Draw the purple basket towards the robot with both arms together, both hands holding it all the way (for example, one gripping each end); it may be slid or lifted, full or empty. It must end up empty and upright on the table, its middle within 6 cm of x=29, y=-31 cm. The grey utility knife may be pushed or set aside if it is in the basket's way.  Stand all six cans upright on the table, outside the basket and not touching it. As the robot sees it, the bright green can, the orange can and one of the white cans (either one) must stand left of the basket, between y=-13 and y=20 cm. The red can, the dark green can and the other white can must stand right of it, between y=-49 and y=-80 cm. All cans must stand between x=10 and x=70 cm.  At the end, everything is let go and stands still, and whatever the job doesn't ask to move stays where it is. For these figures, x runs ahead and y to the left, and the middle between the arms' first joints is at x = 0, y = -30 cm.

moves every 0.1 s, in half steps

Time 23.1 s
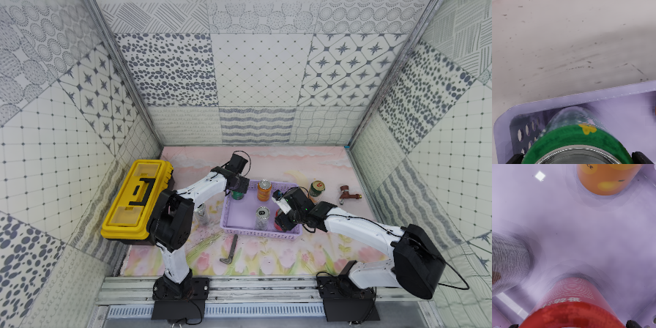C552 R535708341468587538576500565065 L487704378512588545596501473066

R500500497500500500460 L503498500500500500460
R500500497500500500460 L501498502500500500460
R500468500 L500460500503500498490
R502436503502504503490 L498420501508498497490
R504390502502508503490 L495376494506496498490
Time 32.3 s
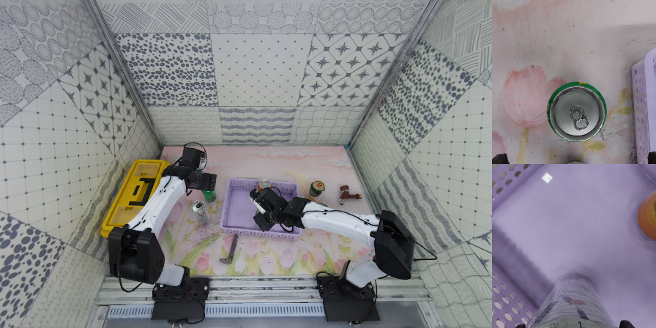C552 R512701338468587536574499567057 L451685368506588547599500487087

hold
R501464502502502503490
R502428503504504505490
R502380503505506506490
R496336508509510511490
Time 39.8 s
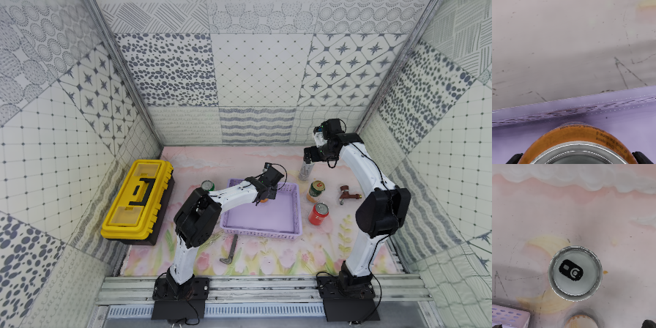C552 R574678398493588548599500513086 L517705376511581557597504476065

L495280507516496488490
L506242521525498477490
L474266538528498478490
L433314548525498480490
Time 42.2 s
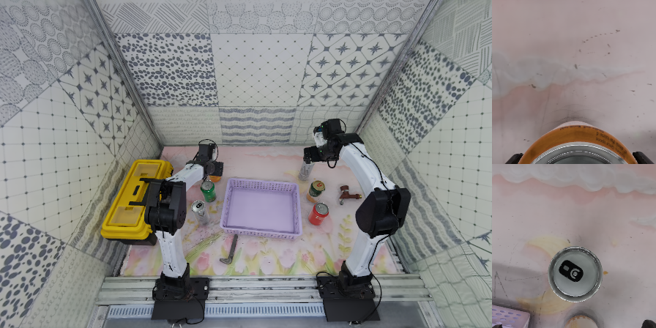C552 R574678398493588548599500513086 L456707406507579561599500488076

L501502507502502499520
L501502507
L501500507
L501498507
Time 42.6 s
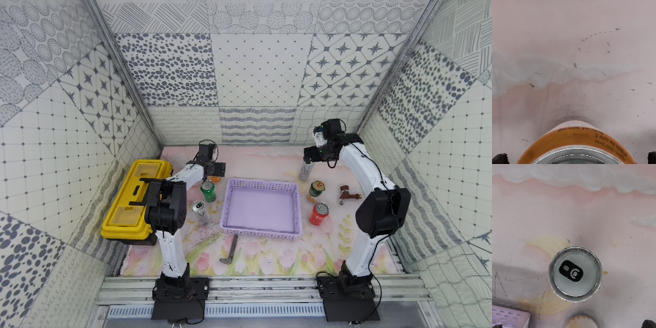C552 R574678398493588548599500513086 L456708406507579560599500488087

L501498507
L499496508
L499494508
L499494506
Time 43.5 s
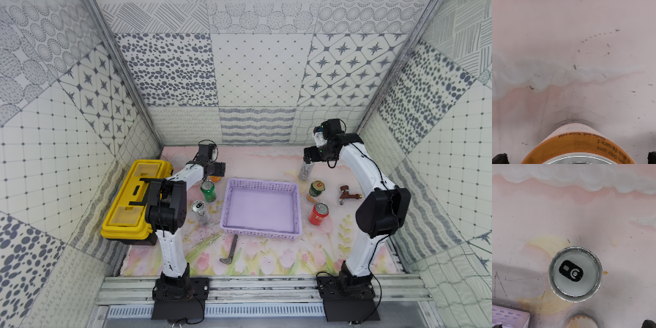C552 R574678398493588548599500513086 L456708406508579561599500487087

L501496502
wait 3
L499494486498500501500
L497490474494500502500
L493462449493500501500
L491434425491500502500
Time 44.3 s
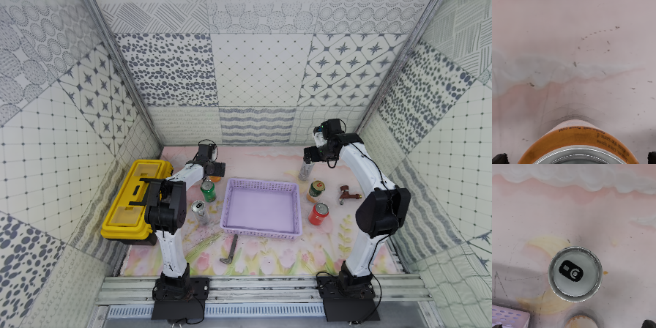C552 R574678398493588548599500513086 L455707404508580559599500487087

L490398421498500501500
L491380428503500500500
L496408444
L499444454496500501500
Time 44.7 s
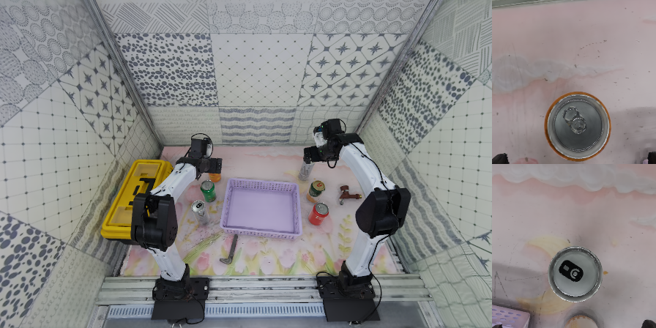C552 R574678398493588548599500513086 L454690398508577563599500488087

L501478469494500502500
L500490474494500502500
L501488479
L501484482
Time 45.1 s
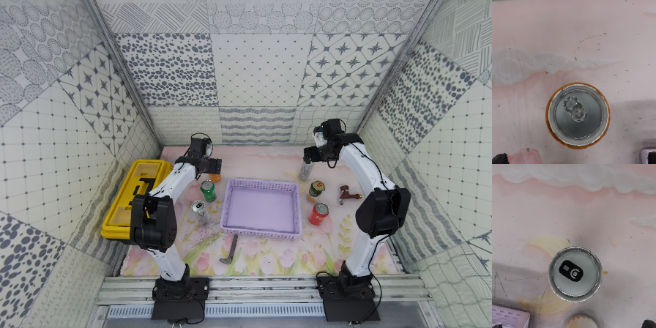C552 R574678398493588548599500513086 L454689396508579561599500488087

L500484484
L502482486
L501484489
L501490492
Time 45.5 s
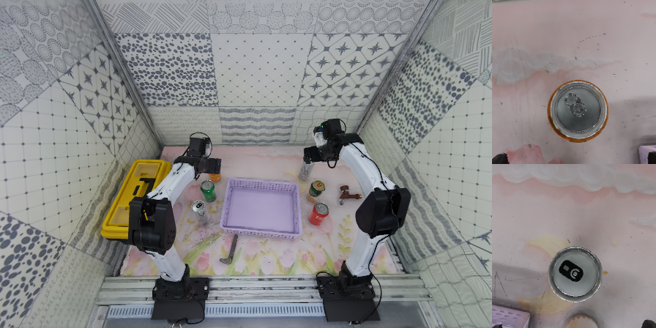C552 R574678398493588548599500513086 L453687394508578561599500488087

L501498494
L502506496
L502506499
L502506499
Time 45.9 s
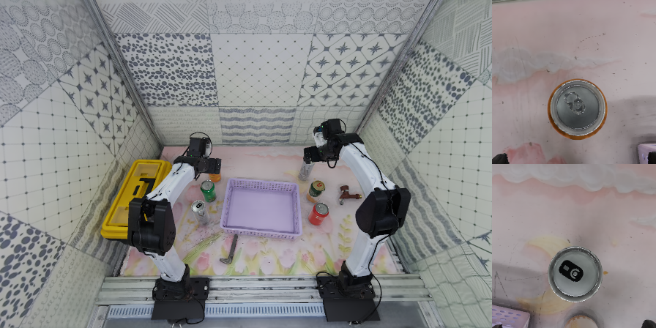C552 R574678398493588548599500513086 L454686394508579561599500488087

L500504500
L500504500
L500504500
L500504500
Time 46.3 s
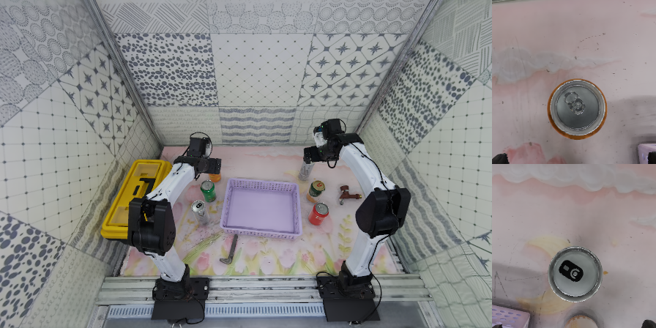C552 R574678398493588548599500513086 L454686394507579561599500488087

L500504500
L500504500
L500504500
L500504500
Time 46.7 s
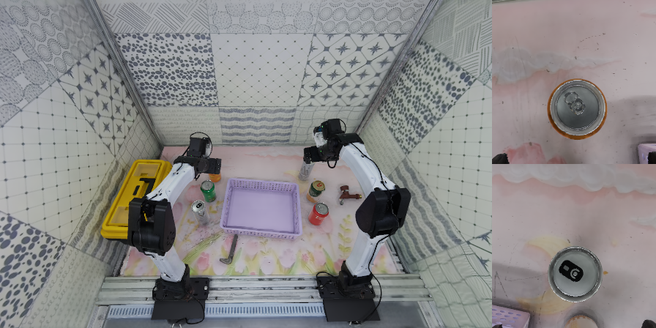C552 R574678398493588548599500513086 L454686394507579561599500488087

L500504500
L500504500
L500504500
L500504500
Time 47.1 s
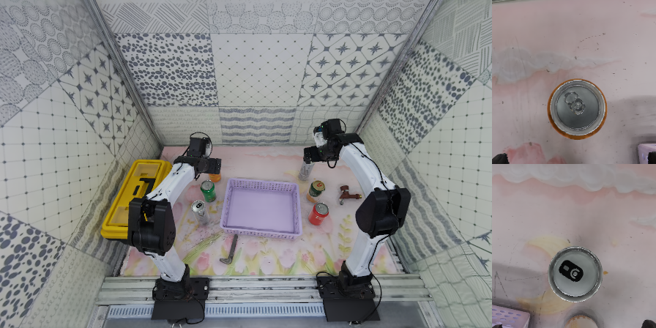C552 R574678398493588548599500513086 L454686394507579561599500488087

L500504500
L500504500
L500504500
done
